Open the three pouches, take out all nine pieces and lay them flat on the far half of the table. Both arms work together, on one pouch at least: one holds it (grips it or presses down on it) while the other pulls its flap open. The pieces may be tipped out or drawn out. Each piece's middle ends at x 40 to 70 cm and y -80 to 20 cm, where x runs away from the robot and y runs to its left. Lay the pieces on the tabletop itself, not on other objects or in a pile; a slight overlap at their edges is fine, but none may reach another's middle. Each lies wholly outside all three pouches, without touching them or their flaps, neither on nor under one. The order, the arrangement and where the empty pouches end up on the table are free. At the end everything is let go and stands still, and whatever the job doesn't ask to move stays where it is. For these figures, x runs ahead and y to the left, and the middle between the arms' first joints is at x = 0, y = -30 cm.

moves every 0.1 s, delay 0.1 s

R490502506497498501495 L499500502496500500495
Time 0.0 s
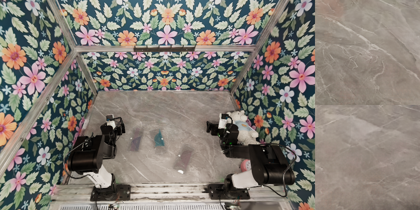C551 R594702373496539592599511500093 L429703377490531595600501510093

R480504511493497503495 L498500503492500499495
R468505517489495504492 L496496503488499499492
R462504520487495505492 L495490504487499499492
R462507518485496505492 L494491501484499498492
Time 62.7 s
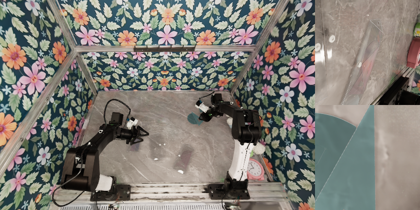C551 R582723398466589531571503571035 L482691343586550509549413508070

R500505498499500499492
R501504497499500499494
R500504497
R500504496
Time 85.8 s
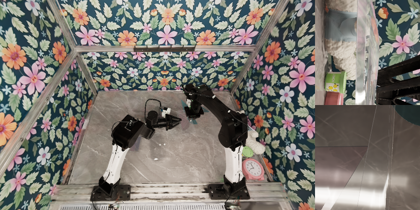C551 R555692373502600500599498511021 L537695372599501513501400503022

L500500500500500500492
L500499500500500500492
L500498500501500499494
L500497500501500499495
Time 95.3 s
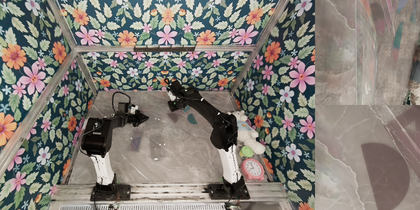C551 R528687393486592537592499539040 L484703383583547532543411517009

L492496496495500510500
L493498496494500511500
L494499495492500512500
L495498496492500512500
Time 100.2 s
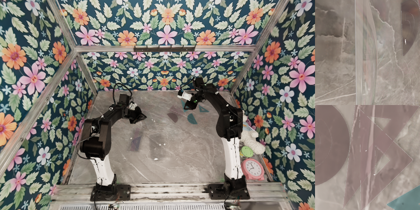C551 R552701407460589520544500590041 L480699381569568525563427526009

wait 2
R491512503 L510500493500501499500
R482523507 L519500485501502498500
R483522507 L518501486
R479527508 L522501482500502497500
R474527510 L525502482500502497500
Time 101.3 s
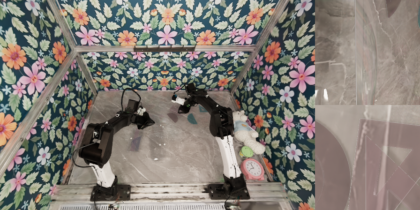C551 R542717410459590516543503590041 L495698370574564520561423519009

R494509508504502499500 L531503476500501496500
R495509506502501499500 L523502484
R496513503 L523501486500500497500
R497515500 L525501486501500497500
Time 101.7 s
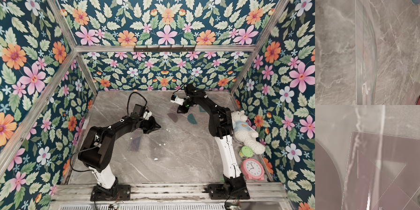C551 R541719412458589519543501590041 L504698362577561517559421516009

R497513501 L530503479501501497500
R497510501 L524503483
R498512499 L523501486500500497500
R498514497 L525501486501499497500
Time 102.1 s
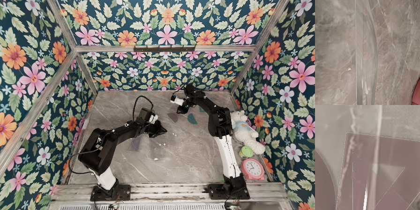C551 R541720413458589520543501590041 L513698355580559514557419513009

R498516496 L530502481501500497500
R498515496 L523502484
R498513496 L523501487501499497500
R498511496 L525501487501499496500
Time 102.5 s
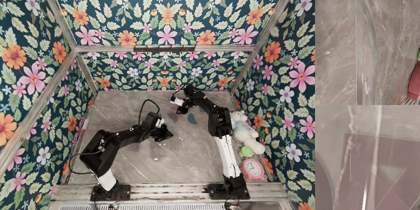C551 R541722413458589520543500590041 L522698348582557511556418510009

R498510496 L530501481501500496500
R499509496 L524502485501500497500
R498509495 L523508487500499497500
R499508496 L524514487500499497500
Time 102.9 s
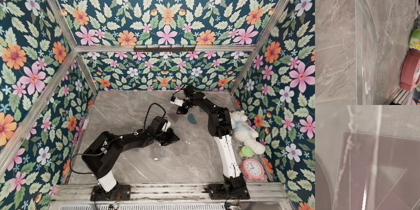C551 R541723413458589520543501590041 L531696341585553508552415507009

R498505497500501498495 L518525492
R500505496499501498495 L512535495
R501505494498501498492 L503536503499496502500
R502505493497501498492 L499531506499496502500
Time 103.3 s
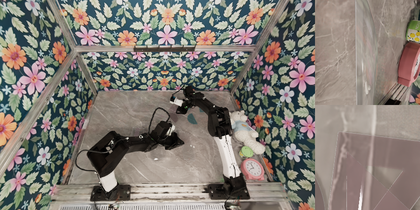C551 R540723414458588522544498590035 L536701336586551507550414505009

R502505492497500497492 L500522506500497501500
R502505492497500497492 L499520505
R503505492497500498492 L499518504499497501540
R503505493497500498492 L498518503499497502540
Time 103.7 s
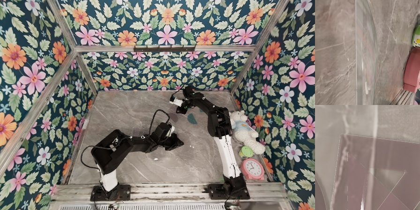C551 R540723414459588523544497590025 L537704337586550508550413505017

R504505495497501499492 L498517503498497502540
R504504496497501499492 L497517502498497502523
R504503498498501499493 L496518502498498503514
R505503499498500499494 L496518502498498503500
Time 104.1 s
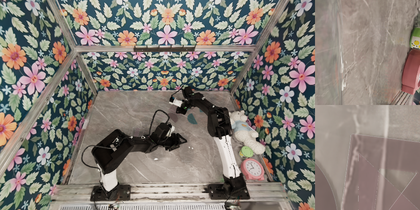C551 R539723413458588521544499590015 L537704338587549509549413505068

R505503499498500499494 L497515501498498503500
R504503499498500499495 L498508501
R503503499499500499506 L500502501
R502503499
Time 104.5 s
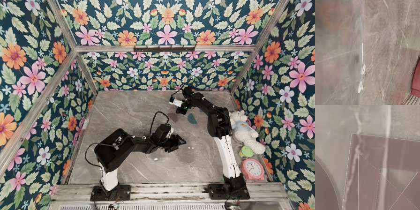C551 R539723412459589521544499590014 L536708338585552510551414507070

R502503500
R501494500 L495498500
R501485500 L490495499
R500477500 L482489497
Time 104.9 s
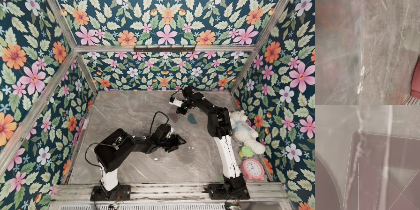C551 R540723412460589520544500590014 L536708338585552510551414507070

R498469504 L476480497
R495470509504500503500 L478467497
R493472514507499504500 L484463496502503498500
R491475517509499505500 L489469494501504499500
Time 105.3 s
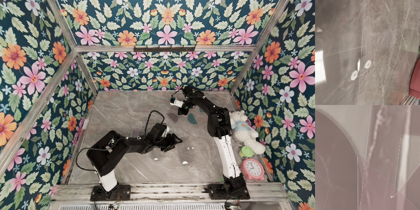C551 R542721407464593512545506589014 L530704338585552512551414509070

R490477518510499506500 L491477493499504500500
R490477520511499506500 L493483494499503501500
R489476522512499506500 L495481497
R489476520511499506500 L497478498501502499500
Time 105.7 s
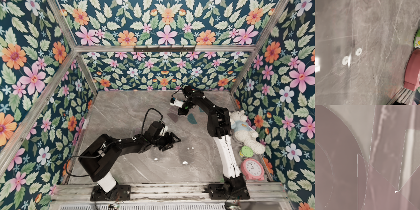C551 R542721407465593511545506589014 L527700337584553511552415510070

R491478518510499506500 L498475500502502498500
R493482512507499505500 L498474500503502497500
R495486507505499504500 L498474501503503497500
R497488504503500502500 L499475500502503497500
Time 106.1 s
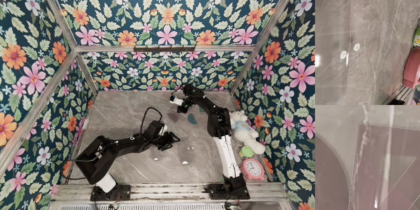C551 R540719411462591517544502590014 L526698336584553511552415510070

R498489502 L500478500502503498500
R499490501 L501480500502503498500
R500491501 L500482500503502498500
R500493500 L500483500503502497500
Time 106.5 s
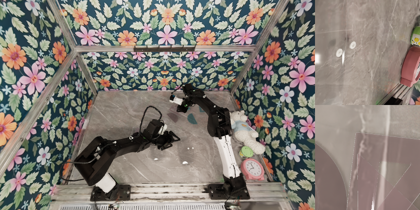C551 R540717412460590519544501590014 L525696337584554510553416510070

R500497499 L501483500503502497500
L501483500503502497500
R501503499 L501485500503502498500
R501503499 L501490500
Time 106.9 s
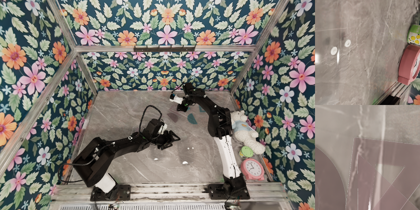C551 R540715412460589520544500590014 L525694336585552510552415509070

R501503499 L500496500
R501504498
R501504498
R501504499
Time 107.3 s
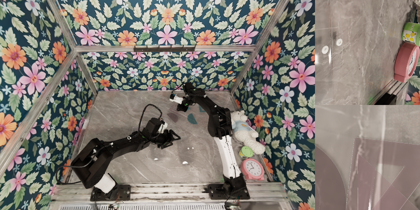C551 R540715412460589520544500590014 L526692337585551510551414507070

R501504499
R501504499
R500504499
R500504499
R490504496 L494502507502498503495
R481504493 L486504514505497506495
R469504489 L477507521507495510492
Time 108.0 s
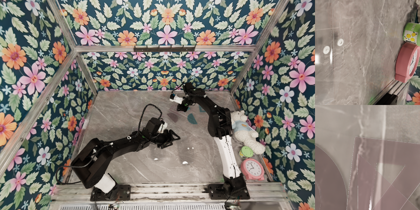C551 R539715412460590520544500590014 L525692337585552510552415507067

R458505485 L470509523509494514492
R456505484 L469509522510494515492
R457504486 L466509520510495517492
R461503489 L463511519510496518492
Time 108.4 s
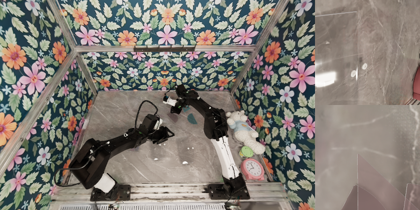C551 R526715407459590518542502591014 L517693344578559519560420503055

R464504491502503499500 L462512518509496519492
R463505492502503499500 L458512516508497521494
R461507493502503499500 L454511514508498522500
R467508496502503499500 L458509511507498520500
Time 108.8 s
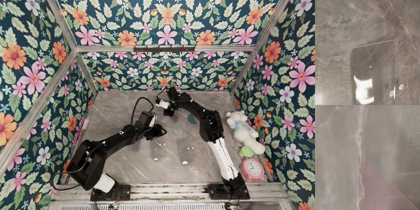C551 R514714401459589518542501591014 L506695351567569527572431499046

R479518499501503498500 L456509507505499521500
R491528501500503497500 L454509505504500523500
R498530504499503497500 L457508504503500521500
R500529504500502497500 L454507500503501522500
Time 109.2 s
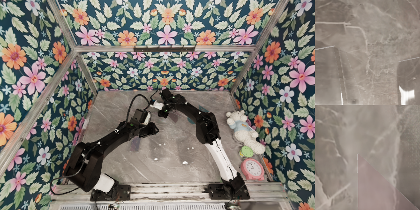C551 R505714399458589519542500591014 L494696355554578532583445496045

R502529503500502497500 L452507497501502523500
R503527503 L455506496501502522500
R503526503 L453505494500503522500
R503523503 L451505491498503523500
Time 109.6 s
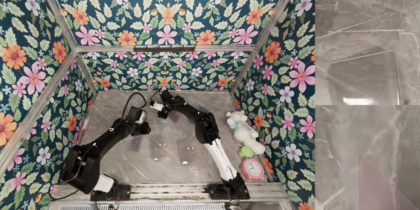C551 R505717400459589520543500590014 L482696356539585534592460493045

R503523502 L454504490497503522500
R503524501499501497514 L453501488496504522500
R504523501499501497512 L451501484495505523500
R503521501499501497507 L454500483495505521500
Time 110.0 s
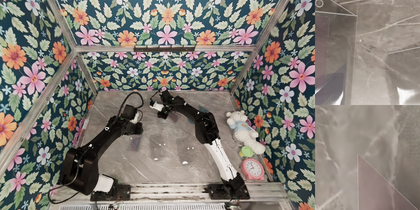C551 R505718400458589520543500590022 L469695355525591533597477490045

R503521501499501497500 L458500481494505520500
R504521501498501497500 L461500481493505519500
R504512500498501497500 L472501485494504514500
R503499500 L481502488496502510500
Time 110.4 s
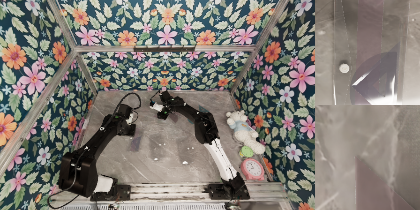C551 R505721400459589520544500590026 L458694352511595529599492486045

R499480501500501501500 L489502491497501507500
R496465503501502503500 L492502493498500505500
R489469505499507509525 L493502494498500504500
R483475506498511514525 L494502495498500504500
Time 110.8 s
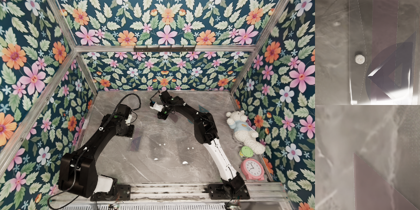C551 R505719400460590520545501589032 L456694350508596527599497484045

R477481506495514519513 L495502495498499503500
R473481507495515523500 L497502497
R470476507495515526500 L498501498
R469472507495515528500
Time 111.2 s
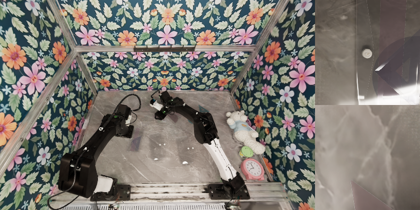C551 R501721401452586521557512581050 L455694349505597526599499484045

R469463508495514530500
R470462505493514530500
R472461503492512530500
R473460500491511530500
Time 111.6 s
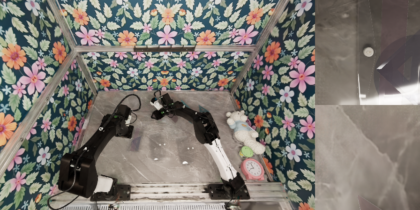C551 R495721402438575524565532569050 L454694349504597525599500484045

R475458498490509530500
R477457495489508530500
R479454493489506529500
R480452490488505529500
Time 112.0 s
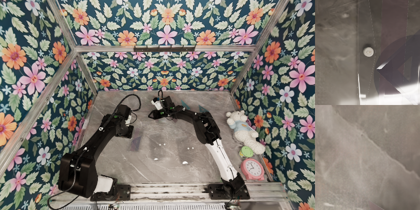C551 R490720400425562523562555555050 L454694349504597525599500484045

R482449488488503529500
R484446485488501530500
R486442482488499530500
R487437480489498530500
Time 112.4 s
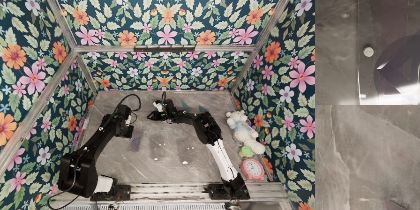C551 R487720394414548519552577538050 L454694349504597525599500485045

R490434477489496529500
R493433474489494528500
R496433469488492527500
R499435466488490526500
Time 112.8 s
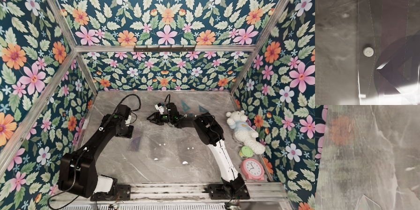C551 R486715386406532512534592520050 L454694349504597525599500485045

R498442475494491521500
R500445476496491518500
R502448477498491515500
R504452475498491514500
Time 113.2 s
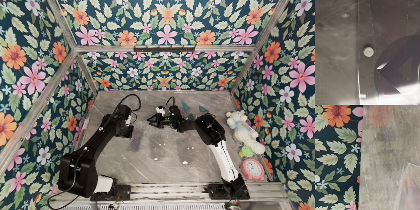C551 R486709377402518503518598505050 L454694349504597525599500485045

R503454478499492512500
R501458484502494511500
R501460486503494509500
R501462488504495509500
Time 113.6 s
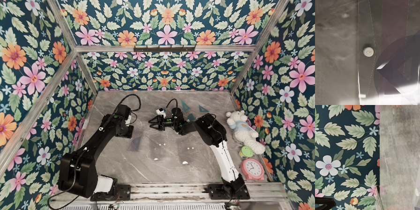C551 R488706372401511497511599497050 L454694349504597525599500485045

R501464487504495508500
R502465488504495507500
R501465488504495507500
R501465488505495507500
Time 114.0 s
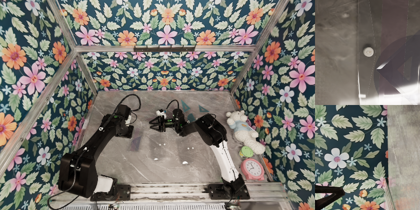C551 R489704369401508494509599493050 L454694349504597525599500485045

R501466490506496507500
R500468492506497506500
R499469495507497506500
R499470496507498505500
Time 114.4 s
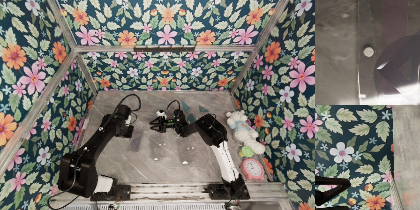C551 R489703367401506492507599491050 L454694349504597525599500485045

R499471496508498505500
R498471497508498505500
R498475497507498504500
R498484498505499503500
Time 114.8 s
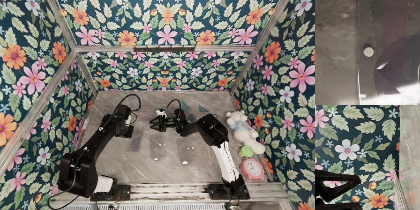C551 R489698367400504491504600495050 L454694349504597525599500485045

R499495498
hold
R499503500
R500503500
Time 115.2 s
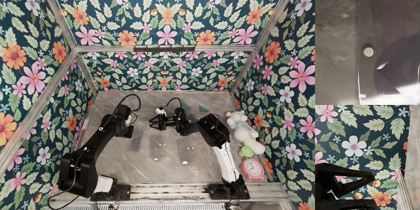C551 R489695366400502490502600498050 L454694349504597525599500485045

R500503500
R500503501
R500503501
R500503501
R500503501
R500503501
R500503501
R500503501 L501511504496501501500
R500503500 L501522507492501501500
R500503500 L501535512487501502500
R500503500 L501542515485501502500
R500503500 L500541516485501502500
R500503500 L500527511491502501500
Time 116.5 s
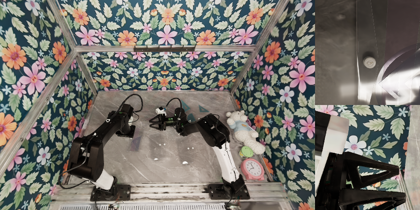C551 R489695366400502490502600499050 L455705353502599512599500485045

R500502500 L500523508492502501500
R500502500 L500520506493502501500
R500502500 L500523506491502501500
L499522502492501501500
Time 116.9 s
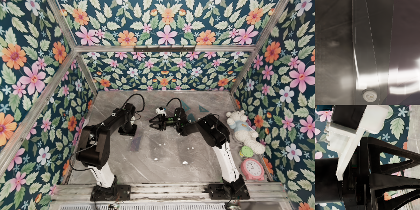C551 R489695366400502490502600498050 L455712357501600505599500484045

L498519499494501500500
L498516497496501500500
L498513497497501500500
L498515495496501500500
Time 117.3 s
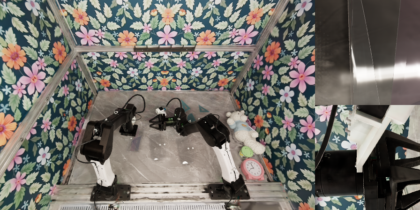C551 R489695366400502490502600498050 L456716358501600503599500484045

L497516493496501501500
L497519491495501501500
L496517490495501501500
L496517489494501501500
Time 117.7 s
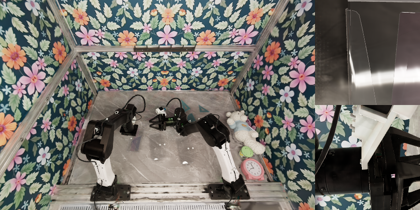C551 R489695366400502490502600498050 L456718360501600504599500484045

L496517489494501501500
L496516489494501501500
L496514488494501501500
L496512488494501501500
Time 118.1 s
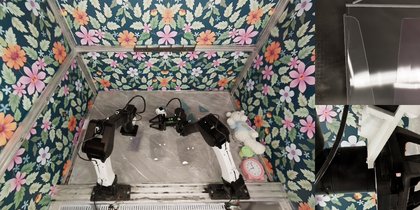C551 R489695366400502490502600498050 L456719360501600504599500484045

L496511488494501501500
L496511487494501501500
L496511487494501501500
L496510489495501501500
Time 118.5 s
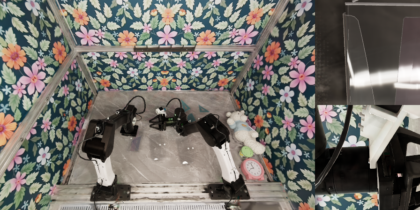C551 R489695366400502490502600498050 L456720359501600503599500484045

L498506493497501501500
L498505493497501501500
L498505494
L498504494
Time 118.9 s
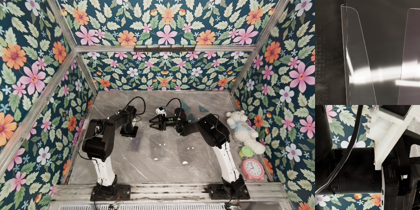C551 R489695366400502490502600498050 L455721359501600502599499483045

L499504494
L499504494
L499504494
L499504494
L499504494
L499504494
L499504494
L499504494
L499504494
L499503494
L499503494
L499503494497500501495
L499503494497500501495
L498503495498500501492
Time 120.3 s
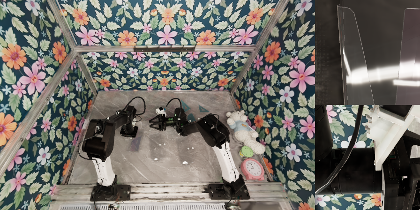C551 R489695366400502490502600498050 L456721358502600501599498483042

L497502495498500502492
L496502495498500502492
L496502495498500502492
L497502495498500502492
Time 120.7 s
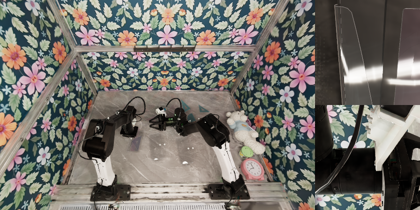C551 R489695366400502490502600498050 L456721358503600501599497483032

L497502495498500502492
L498502496498500502492
L499502496498500502492
L499502496498500501492
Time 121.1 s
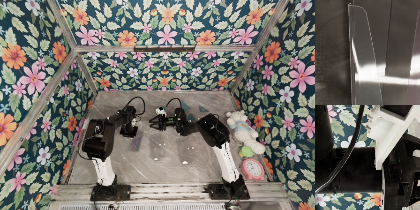C551 R489695366400502490502600498050 L455721358502600501599498483023

L500502496498500501492
L500502496498500501492
L500502496498500501495
L500502496498500501506
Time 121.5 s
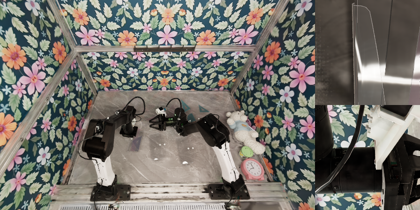C551 R489695366400502490502600498050 L455721358502600501599499483021

L500502496
L500502496
L500498496
L500493496
R500502500 L500480497
R500504500 L501468498498499501500
R500503500 L503454504500494501500
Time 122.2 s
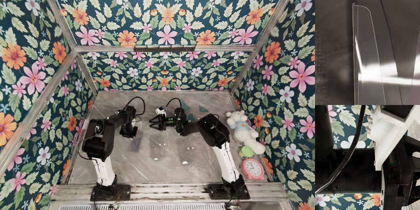C551 R489696366400502490502600498050 L455721357501600498599499484021

L506444514503490500500
L507446519506489500500
L508444519506485500500
L508443515505483500500
